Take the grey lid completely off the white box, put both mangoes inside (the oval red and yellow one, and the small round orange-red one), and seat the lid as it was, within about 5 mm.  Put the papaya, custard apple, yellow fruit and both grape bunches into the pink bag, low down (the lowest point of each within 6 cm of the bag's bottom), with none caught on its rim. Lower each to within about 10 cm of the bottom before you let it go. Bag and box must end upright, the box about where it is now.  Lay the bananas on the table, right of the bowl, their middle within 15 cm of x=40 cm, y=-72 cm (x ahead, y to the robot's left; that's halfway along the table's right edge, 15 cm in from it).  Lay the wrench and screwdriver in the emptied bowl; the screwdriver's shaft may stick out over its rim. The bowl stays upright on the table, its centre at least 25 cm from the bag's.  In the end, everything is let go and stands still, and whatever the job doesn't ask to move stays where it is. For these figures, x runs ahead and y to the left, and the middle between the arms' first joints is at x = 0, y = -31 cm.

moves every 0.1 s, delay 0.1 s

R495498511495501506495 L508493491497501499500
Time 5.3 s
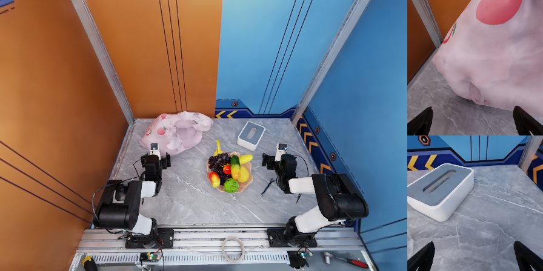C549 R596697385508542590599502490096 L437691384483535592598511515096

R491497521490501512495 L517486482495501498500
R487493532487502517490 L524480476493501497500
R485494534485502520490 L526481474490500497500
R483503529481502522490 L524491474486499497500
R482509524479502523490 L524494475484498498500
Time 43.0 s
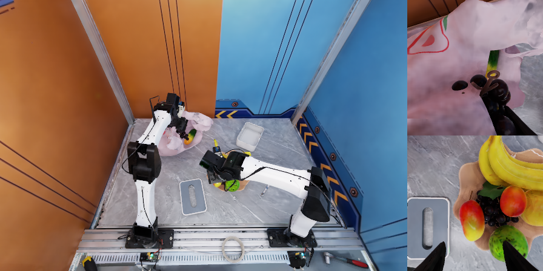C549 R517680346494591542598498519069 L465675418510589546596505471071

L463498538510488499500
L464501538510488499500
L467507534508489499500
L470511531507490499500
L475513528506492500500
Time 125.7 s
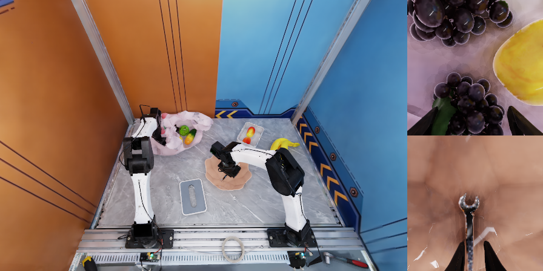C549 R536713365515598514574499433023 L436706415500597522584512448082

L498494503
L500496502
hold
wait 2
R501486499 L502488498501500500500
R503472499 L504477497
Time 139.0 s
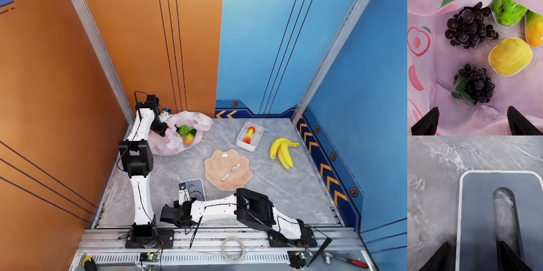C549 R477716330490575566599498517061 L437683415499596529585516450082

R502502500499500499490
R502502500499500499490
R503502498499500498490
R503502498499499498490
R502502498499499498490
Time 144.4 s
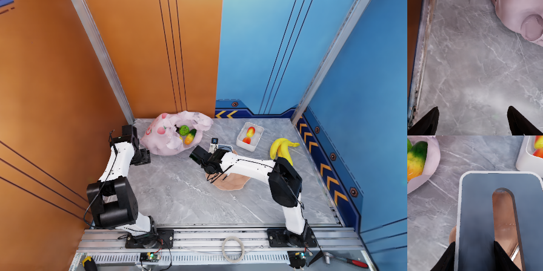C549 R514690375511575565599500483044 L417684363482596523595510530082

R523493527498502504500 L484504453501476499495
R523493528498502504500 L485505452500476499495
R522493529499503504500 L486506451500477498500
R520493531499503505500 L486506450499477498500
R518494533499502505500 L487507449499477498500
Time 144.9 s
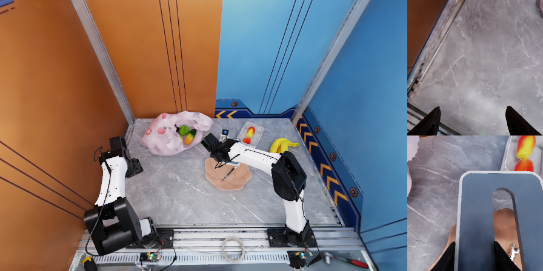C549 R527689388517576563596501474044 L411684346477595521582507557078

R517498534499502505500 L489507449499477498500
R517505534498502504500 L490508449499477498500
R517511533497502503500 L491508449498478497500
R517512533497502503500 L492508450498478497500
R518510533498502503500 L494509450498479496500
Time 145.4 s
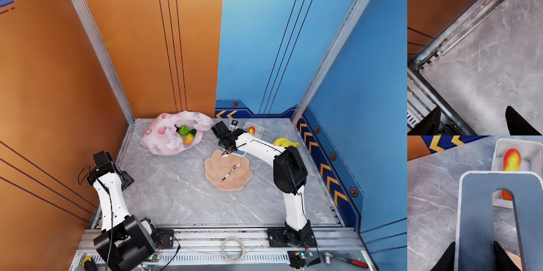C549 R538688402521576562593504464044 L404684328473595515561504579078

R518508534498502504500 L496509450499479496500
R518507534498502504500 L497509451499480496500
R518509534498502504500 L499509453499481496500
R519511532497502503500 L500510454499482495500
R518516528496500503500 L501511454499483495500
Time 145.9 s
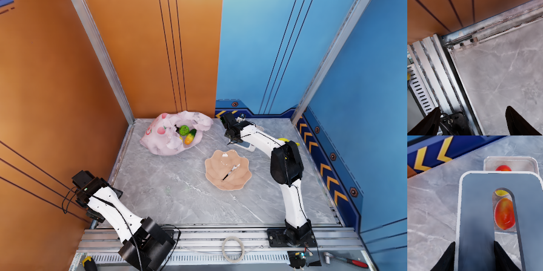C549 R549689416525575561589507456044 L399685309471596507532503595078

R516520524496499502500 L502510455500484495500
R512524518496498502500 L503510457500484495495
R508526516497496502500 L503509458501485495495
R501519512498496503500 L504510459501485495500
R495511509499495503500 L504510460502485495500
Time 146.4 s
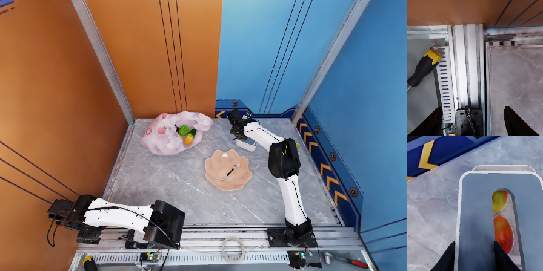C549 R558695424528577557587505451044 L397686289473596499501502600073

R492506506500495503500 L505510461502486495500
R490503505500496503500 L504509461502486496500
R491504504500496504500 L503508465502487497500
R491504504500496504500 L501505469502490499500
R492505502500497503500 L499502475501492501500
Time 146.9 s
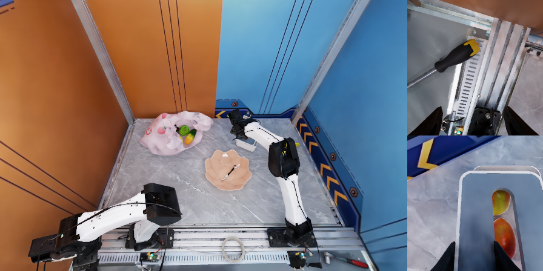C549 R559696426527577558588505452044 L399688273480598494475501597073

R495505501 L497499484500496502500
R498505500 L496498487500497503500
R499504499 L497499488501497502500
R500503499 L498499486501496502500
R501502498 L497499488500497502500
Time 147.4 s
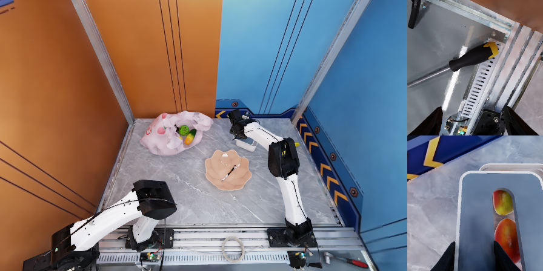C549 R557697427523578559589508455044 L400689265483598493465500594073

R501502498 L497498490500497502500
R501502498 L497498491500497502500
R501502498 L498499490500497502500
R501501498 L498499490500497502500
L498499493
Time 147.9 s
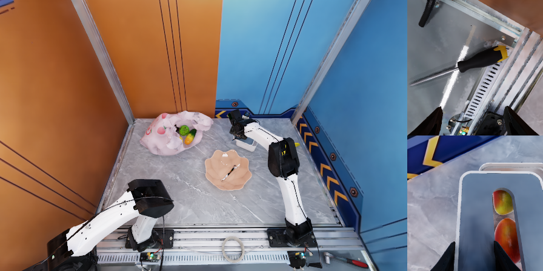C549 R557697426523578558589508455044 L400690261483598492459500591073

L497499496
L496498498
L496498499
L497499499
L497499499
L497499499
L498499500
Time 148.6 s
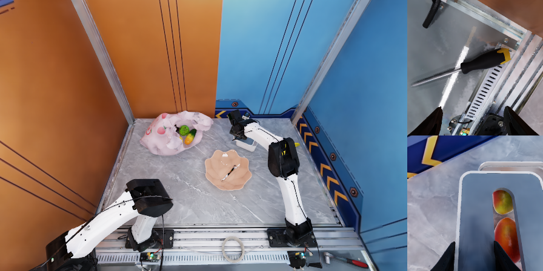C549 R557698426523578558589507455044 L400689259483598492457500590073

hold
hold
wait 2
R503500502 L498501500501492499500
R506501504 L496503500501483499500
R508502506500502500500 L495504500502476499500
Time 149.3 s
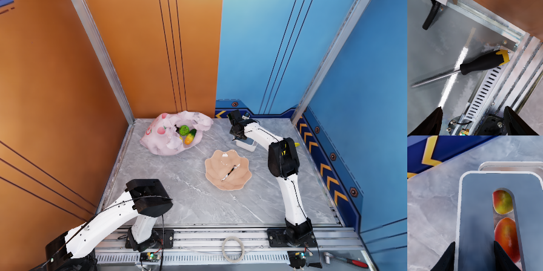C549 R557698426523578558589507455044 L400689259482598492457499590073

R510503508 L495505499501472499500
R512504510 L496504498501469499495
R513505512500503500500 L496504497500468499495
R512503513 L496504497500467499500
R511502513 L496504497500467499500
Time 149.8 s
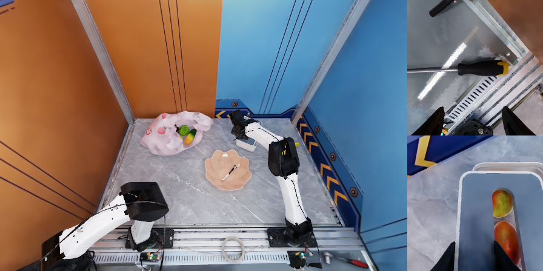C549 R559699427524579557588507453044 L397691260485598491433497574069

R508500510 L497504497500467499500
R505499508 L497504497500467498500
R502499507 L497504497500467498500
R501499506 L497505497500467498500
R501499506 L498505498499467498500
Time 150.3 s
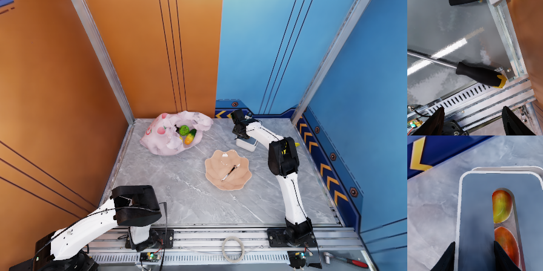C549 R562700429525578557587507452044 L394693260490599489410496542069

R501499506 L499505498499467498500
R501499505 L499504498499467498495
R502500503 L500505498499467497495
L500505498499467497500
L500505498500468497500
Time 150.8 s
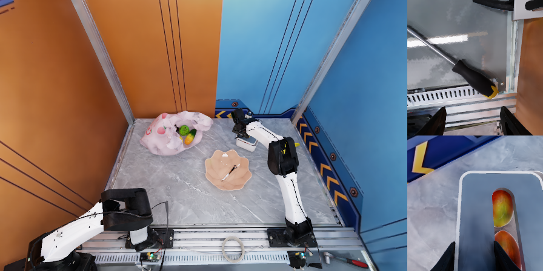C549 R562699430525578558587507452044 L391694260494599488401495510065

R499501499 L501505499500468496500
R498501499 L501505499500468496500
L502505500500468496500
L504506501500468495500
L505506502500468495500
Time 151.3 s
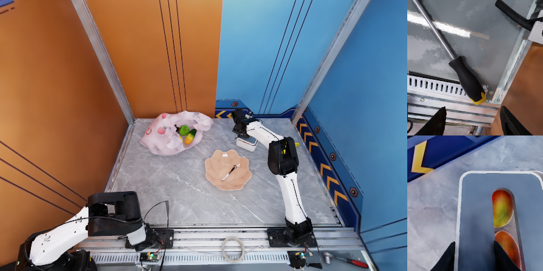C549 R562699430525578557587507452044 L387696260498599490405495470065

L505506502501469494500
L506506503501469494500
L506506503502469494500
L509505504502477494500
L511504505502485494500
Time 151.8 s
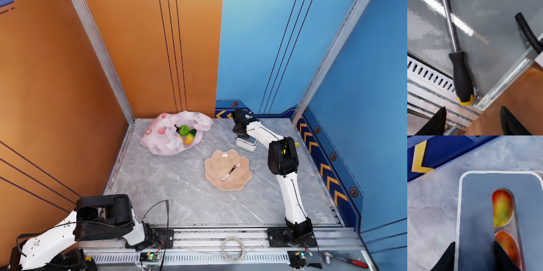C549 R562700430525578557587507452044 L385697259502600491419496441065

L513503505501492494500
L513503505501495494500
L513503505501497493500
L513503505501498493500
L512502504501498494500
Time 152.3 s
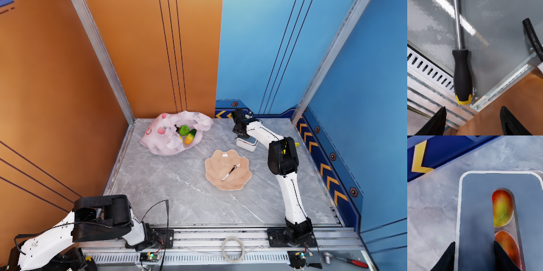C549 R562700430525578557587507452044 L385697259503600492427497432065

L509502503500499495500
L506501501500500497500
L503501500
L502501499
hold
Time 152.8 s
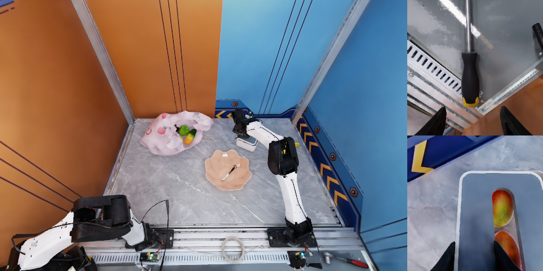C549 R562700430525578557587507452044 L387698261507600494428501431065

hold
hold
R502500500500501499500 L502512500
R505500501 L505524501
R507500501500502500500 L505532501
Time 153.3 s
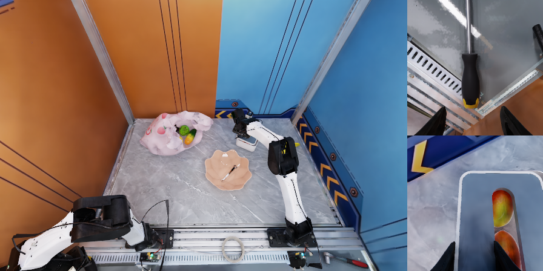C549 R562700430525578557587507452044 L388699261509599493428502431065

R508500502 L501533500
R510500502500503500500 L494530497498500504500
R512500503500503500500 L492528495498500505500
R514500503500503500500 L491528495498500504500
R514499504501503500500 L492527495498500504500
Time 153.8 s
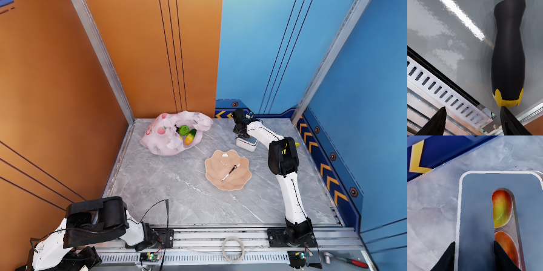C549 R563700430525578557587507451044 L391711262512599494428505431065

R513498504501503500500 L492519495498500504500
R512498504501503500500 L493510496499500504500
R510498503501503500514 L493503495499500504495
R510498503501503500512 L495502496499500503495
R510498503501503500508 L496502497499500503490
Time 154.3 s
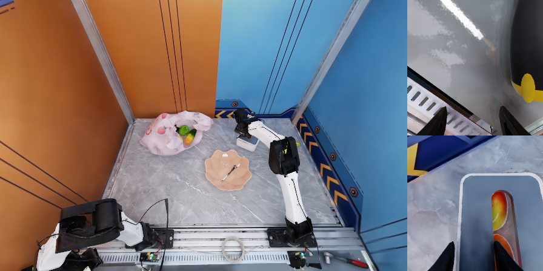C549 R565700431526579556586507450048 L390716262510599494428503431063

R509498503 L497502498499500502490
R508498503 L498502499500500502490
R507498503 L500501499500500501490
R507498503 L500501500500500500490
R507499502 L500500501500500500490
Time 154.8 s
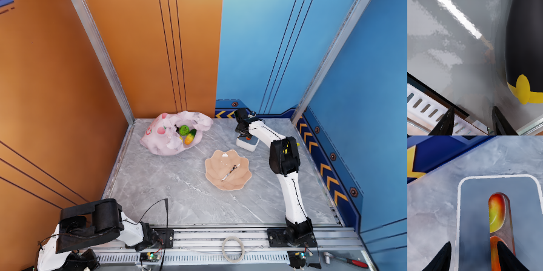C549 R567700431527578556586507449056 L389717261508599493428501431044

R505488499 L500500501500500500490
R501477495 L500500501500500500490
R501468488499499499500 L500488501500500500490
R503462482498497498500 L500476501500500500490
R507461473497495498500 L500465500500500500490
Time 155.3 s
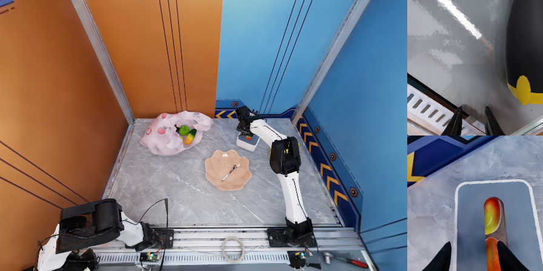C549 R569697431528579554585506448056 L390717261509599493428502431026

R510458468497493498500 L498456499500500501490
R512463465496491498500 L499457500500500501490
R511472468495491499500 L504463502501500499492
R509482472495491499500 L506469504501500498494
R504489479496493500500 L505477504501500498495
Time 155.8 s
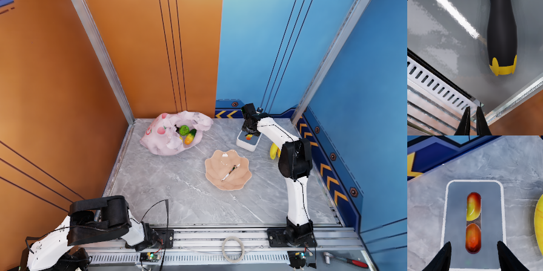C549 R573687422527580553587502451056 L388705260507599492428499431009

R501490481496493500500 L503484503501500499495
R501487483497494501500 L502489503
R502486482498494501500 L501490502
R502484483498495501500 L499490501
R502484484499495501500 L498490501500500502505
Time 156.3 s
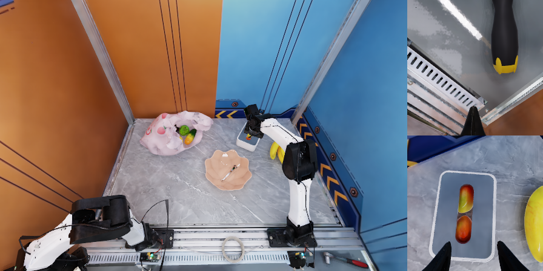C549 R575687417526583550590499456056 L390702260510599493428502431000

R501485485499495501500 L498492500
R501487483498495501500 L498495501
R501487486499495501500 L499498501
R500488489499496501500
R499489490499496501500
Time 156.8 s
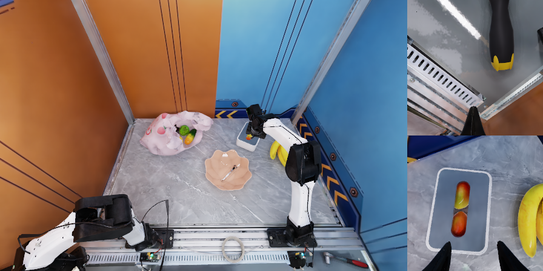C549 R576685414525583549591498458056 L389700260508599493428501431000

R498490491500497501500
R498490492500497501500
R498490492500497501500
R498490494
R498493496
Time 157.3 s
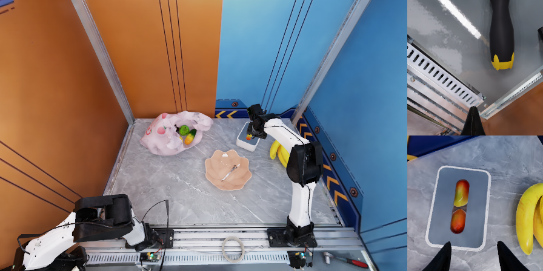C549 R576683413524584549592498460056 L389699261508599493428501431000

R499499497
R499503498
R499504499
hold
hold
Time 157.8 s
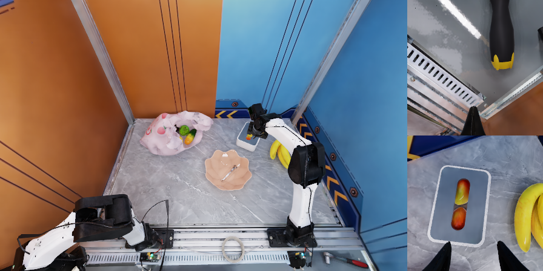C549 R576682412523584549592498461056 L389699261508599493428501431000

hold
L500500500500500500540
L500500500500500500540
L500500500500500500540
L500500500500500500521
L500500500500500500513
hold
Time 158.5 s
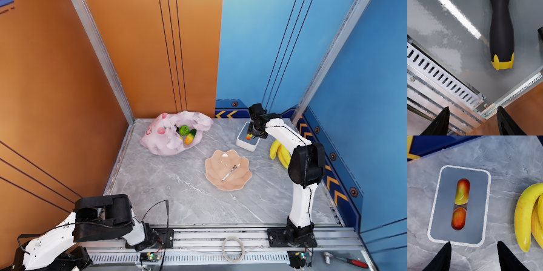C549 R576682412523584549592498461056 L389699261508599493428501431058

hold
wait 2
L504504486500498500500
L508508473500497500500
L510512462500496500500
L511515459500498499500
